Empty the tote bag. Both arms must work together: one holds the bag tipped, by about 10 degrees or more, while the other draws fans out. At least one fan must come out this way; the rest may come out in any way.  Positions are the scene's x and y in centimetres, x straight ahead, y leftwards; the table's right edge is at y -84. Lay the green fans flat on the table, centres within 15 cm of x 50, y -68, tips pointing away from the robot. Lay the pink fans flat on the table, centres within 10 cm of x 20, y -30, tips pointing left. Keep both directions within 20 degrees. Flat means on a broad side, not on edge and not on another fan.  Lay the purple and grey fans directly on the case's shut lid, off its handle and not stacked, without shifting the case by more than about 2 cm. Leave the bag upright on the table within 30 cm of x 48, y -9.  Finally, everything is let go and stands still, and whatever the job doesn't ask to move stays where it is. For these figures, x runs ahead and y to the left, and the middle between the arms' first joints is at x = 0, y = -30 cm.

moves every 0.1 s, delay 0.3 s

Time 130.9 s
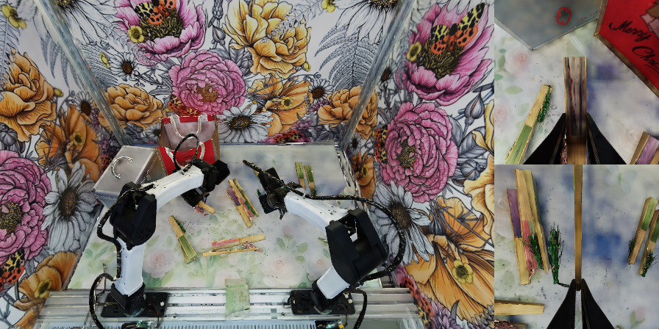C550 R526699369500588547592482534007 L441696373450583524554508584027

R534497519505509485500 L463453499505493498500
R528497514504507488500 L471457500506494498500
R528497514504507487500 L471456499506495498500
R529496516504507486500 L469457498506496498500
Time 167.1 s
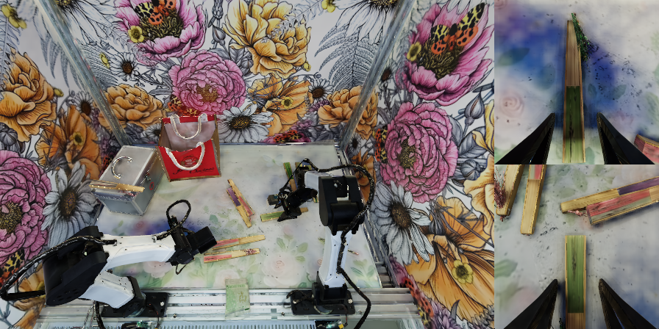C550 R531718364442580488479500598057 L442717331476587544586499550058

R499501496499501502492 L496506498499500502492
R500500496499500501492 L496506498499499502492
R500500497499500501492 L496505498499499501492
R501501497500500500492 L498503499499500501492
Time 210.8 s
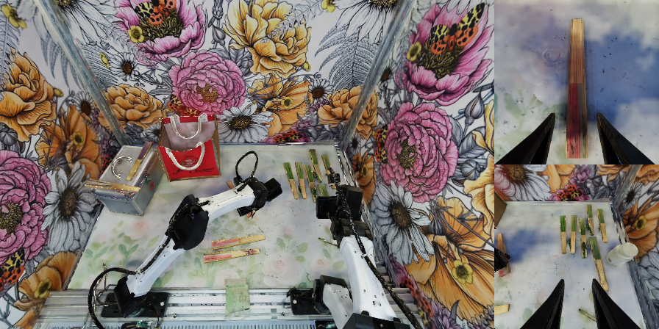C550 R570679359500563577600500500039 L497717376475587543585499552059

L498514502498501502492
L498514502498501502492
L498514502498500502492
L498510502499500502492
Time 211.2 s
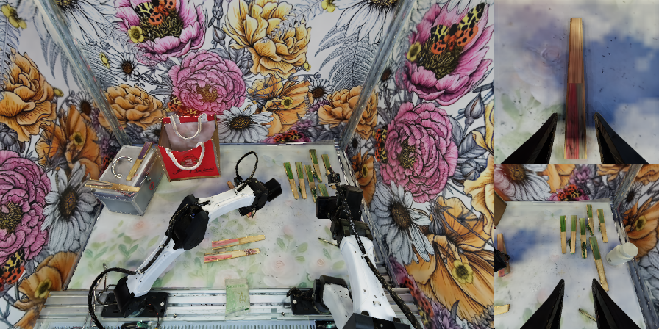C550 R570679359500563577600500500039 L498717377475587543585499552051

L499504502500500501492
L499504501499500501492
L499503500499500501492
L499503500499500501492
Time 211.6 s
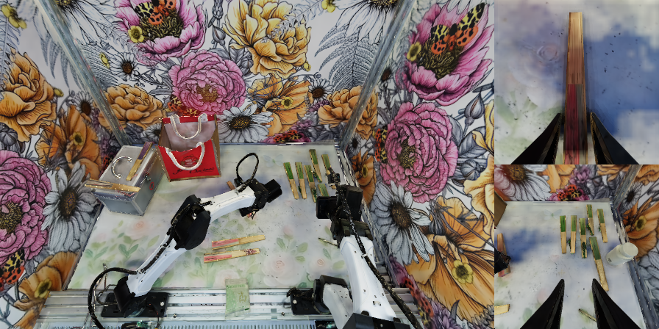C550 R570679359500563577600500500039 L498719377474587542586500551039

L498503499499500500492
L498504498499500500492
L498504498499500500495
L498504498499500500495
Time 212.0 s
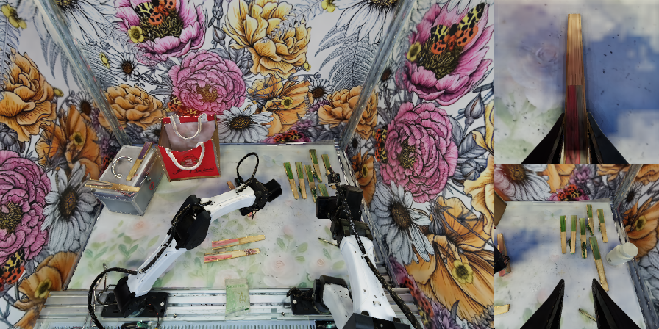C550 R570679359500563577600500500039 L498719378474587543586500551029

L498504498499500500506
L498504498
L498503498
L498504498
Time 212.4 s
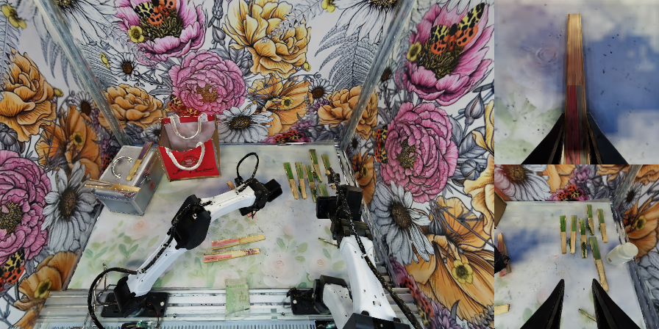C550 R570679359500563577600500500039 L498719378474587543586500551029

L498504498
L498504498
L498504498
L498503498
L499485499
L499466499
L498455497499506500500
L496446494500513500500
L492451488501520501500
L494449488503525498500
L500451492505528494500
L505456496506529491500
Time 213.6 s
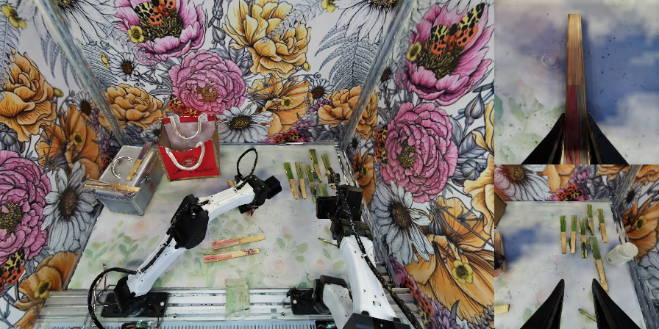C550 R570679359500563577600500500039 L496716376473588540589506546029

L506464496507530491500
L505469495507530492500
L506470494507531491500
L508468494507531490500
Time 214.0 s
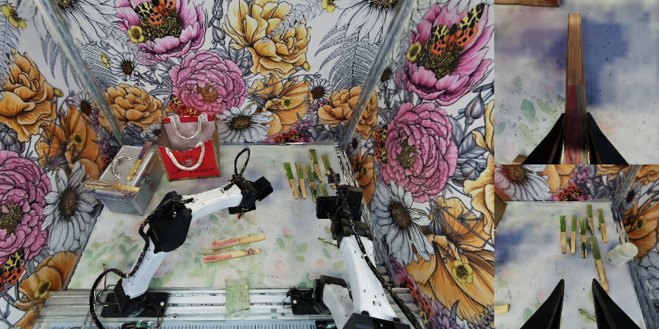C550 R570679359500563577600500500039 L491709370482589542597509522029

L508467494507531490500
L507467494507531490500
L507469493507531490500
L506470492507531490500
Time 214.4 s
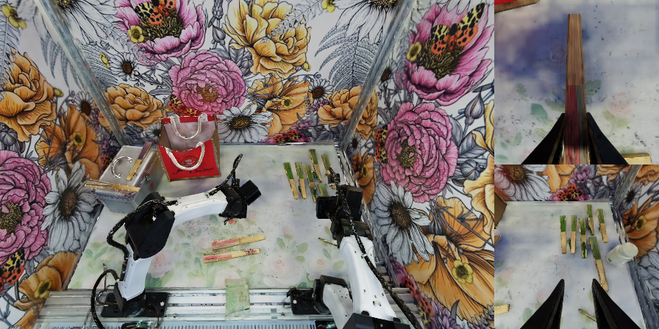C550 R570679359500563577600500500039 L486710365495591542599508493029

L506471491507531491500
L506470490507532490500
L506471490507532490500
L505471489507532490500
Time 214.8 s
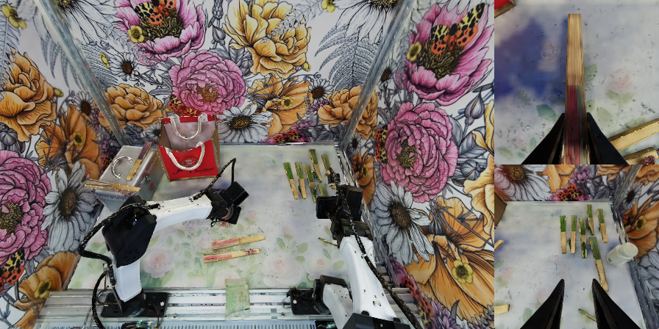C550 R570679359500563577600500500039 L483709360509592539594505466029

L506472489507532490500
L506474488507532491500
L506477488507533491500
L506479489507533491500
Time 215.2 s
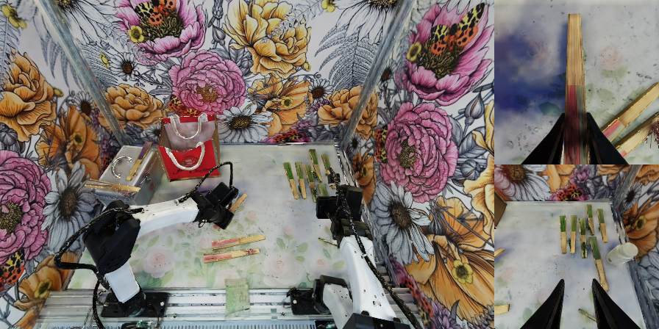C550 R570679359500563577600500500039 L480708355522592532581501441029

L506483490507533491500
L507485490507533490500
L508489491507533490500
L509491492507533490500
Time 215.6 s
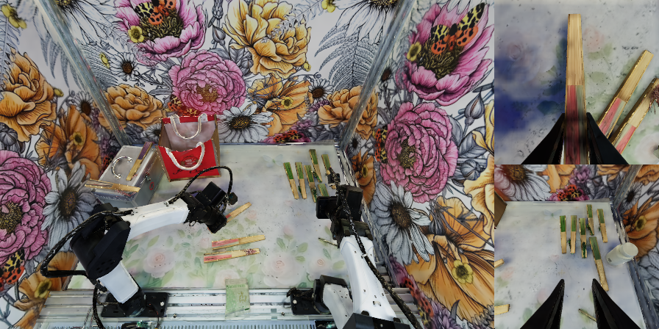C550 R570679359500563577600500500039 L477709351532592523561498421029

L510493493507533490500
L510498492506533491500
L510498493505525492500
L510494495504517493500
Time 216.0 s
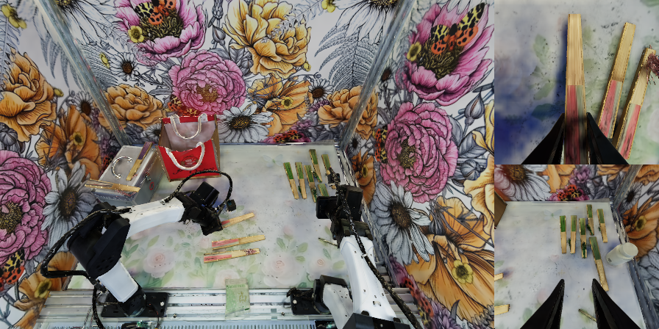C550 R570679359500563577600500500039 L475711348539591512537496407029

L510501497504510493500
L510511498503506493500
L509514499503504494500
L510509501503503494500
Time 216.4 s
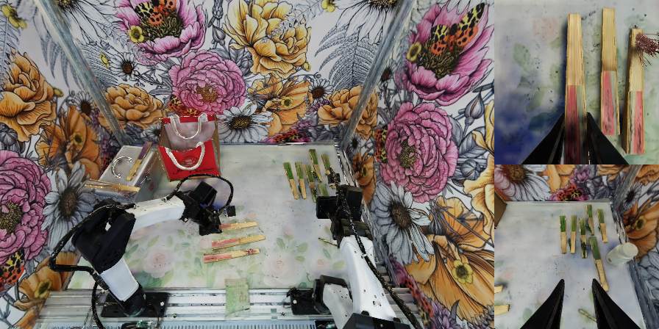C550 R570679359500563577600500500039 L475714346543590504516497401029

L510498503504502494500
L508495502504502495500
L507495500503502495514
L506495499502502496511
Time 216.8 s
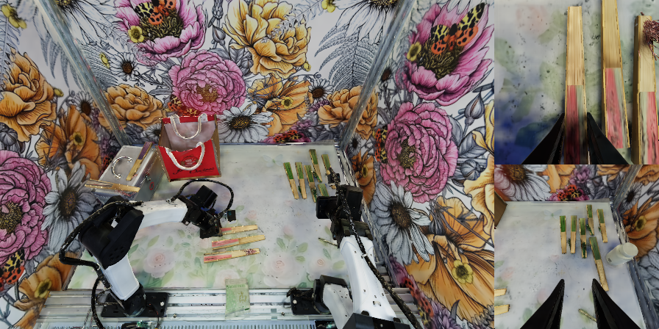C550 R570679359500563577600500500039 L475719345545589502513496401029

L506495499502501496507
L505496499502501497500
L505496499502501497500
L504496499502501497500
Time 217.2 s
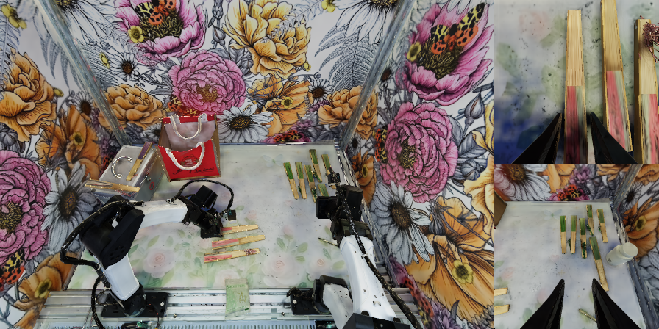C550 R570679359500563577600500500039 L476719346546589503513497401040

L503483498
L503471498
L501453497
L502436499502500497500
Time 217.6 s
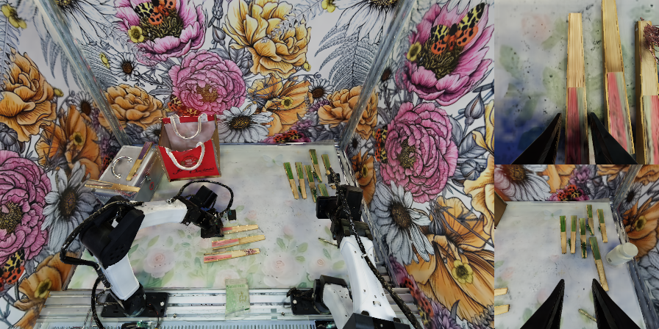C550 R570679359500563577600500500039 L476719346547588504512498401040

L490424499504495494500
L475422494504491492500
L455433486501487491500
L446444480500486491500
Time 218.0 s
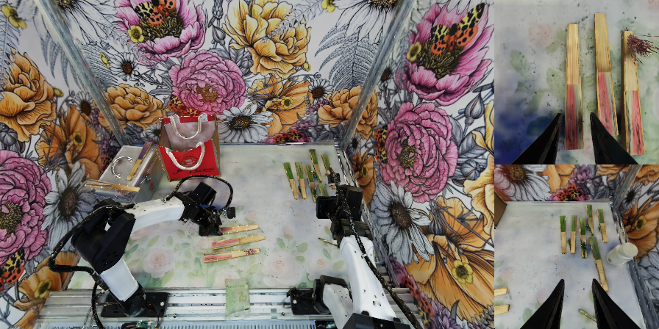C550 R570679359500563577600500500039 L476710346547588504513497401040

L453463477498489492500
L468475478497493494500
L481482482498497495500
L487486486499499495500
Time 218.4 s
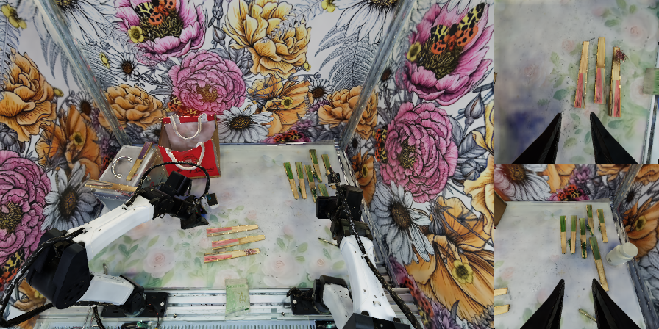C550 R570679359500563577600500500039 L462690345553583517527502404040

L490485488500499495500
L493485490501500496500
L495485491502501496500
L495485492502501496500
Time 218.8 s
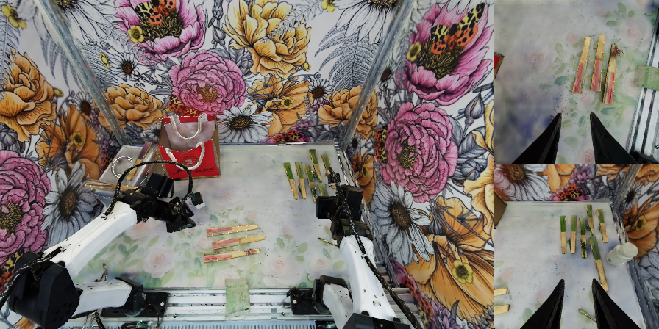C550 R570679359500563577600500500039 L454687342554583518534498406040

L494485492503500496500
L495485492503500496500
L497486493503501496500
L500488494502501496500
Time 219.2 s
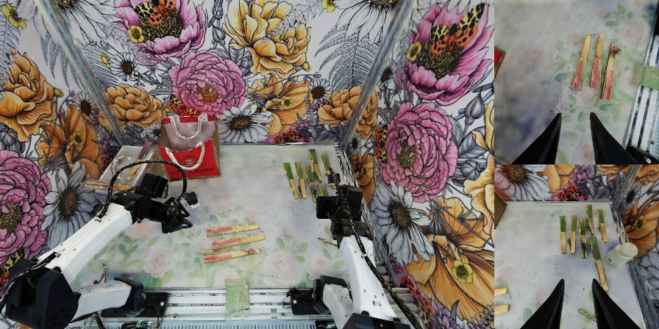C550 R570679359500563577600500500039 L451686341554582518536497407040

L502490494502501497500
L503490495502501497500
L503490495502501497500
L503490495502501497500
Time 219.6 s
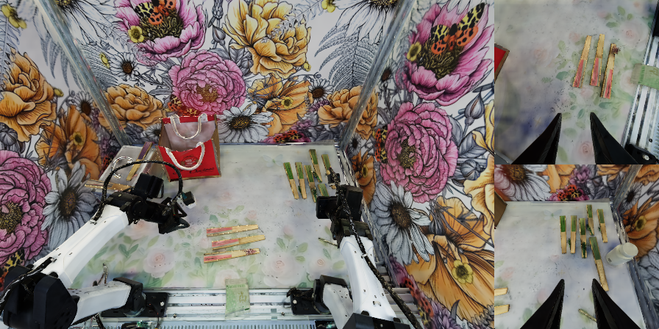C550 R570679359500563577600500500039 L449684340555581519537498407040

L503491496502501497500
L502494497
L501497498
hold
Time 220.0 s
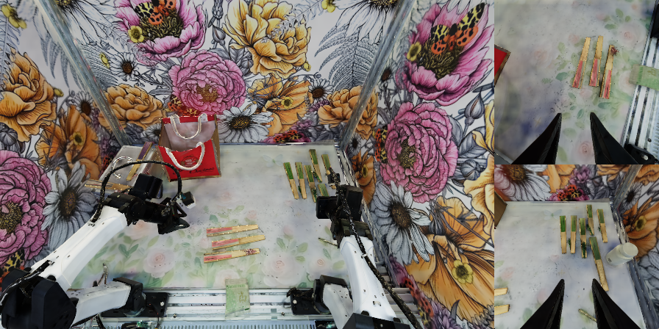C550 R570679359500563577600500500039 L449683340556580520536498407040

hold
hold
hold
hold
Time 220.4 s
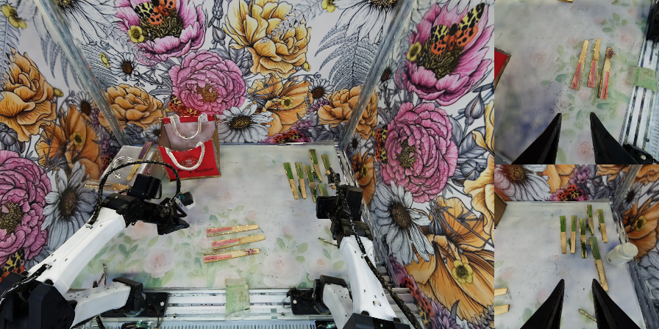C550 R570679359500563577600500500039 L450682339557579520536498407040

hold
hold
hold
hold
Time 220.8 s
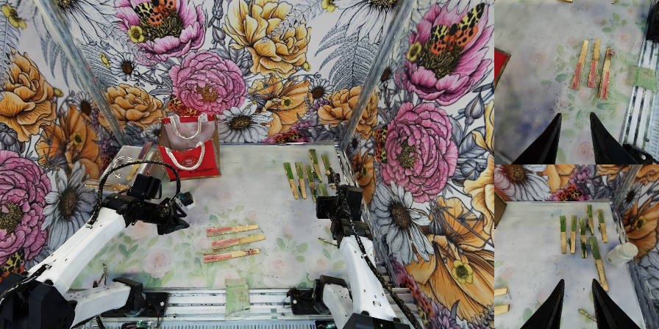C550 R570679359500563577600500500039 L450682339557579520536498407040

hold
hold
hold
hold
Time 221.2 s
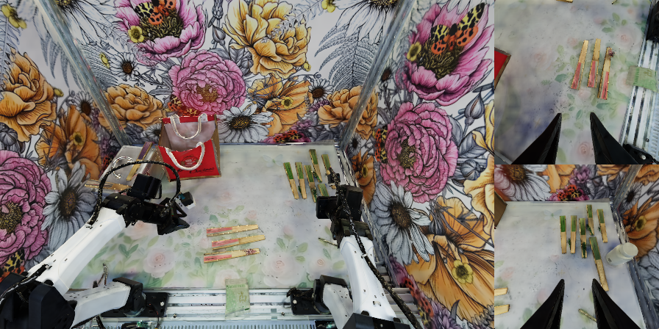C550 R570679359500563577600500500039 L450682339557579520536498407040

hold
hold
hold
hold
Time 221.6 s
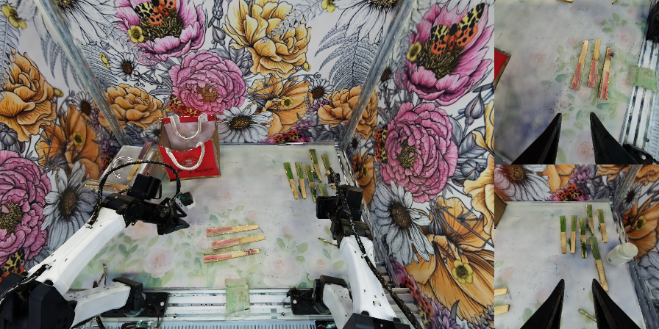C550 R570679359500563577600500500039 L450682339557579520536498407040

done
